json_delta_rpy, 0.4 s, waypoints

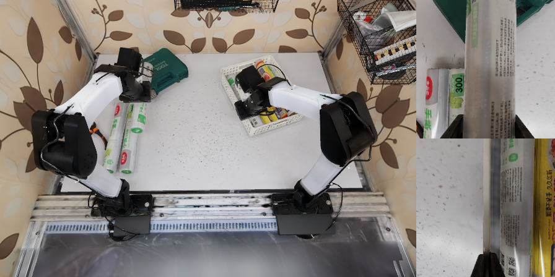R 331 -130 91, 36 10 -93, 34 -94 3, 6. L 365 251 152, 45 0 -89, 0 -100 0, 47. Camera -194 17 839, 48 -1 -88, -1 -100 0

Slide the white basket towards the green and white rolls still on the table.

{"right": {"position": {"x": -35.8, "y": 104.2, "z": -12.5}, "rotation": {"roll": 0.3, "pitch": 3.0, "yaw": -15.7}, "grip": 0.00}, "left": {"position": {"x": 0.2, "y": -0.3, "z": 0.2}, "rotation": {"roll": -0.1, "pitch": -0.1, "yaw": -0.1}, "grip": 0.38}}
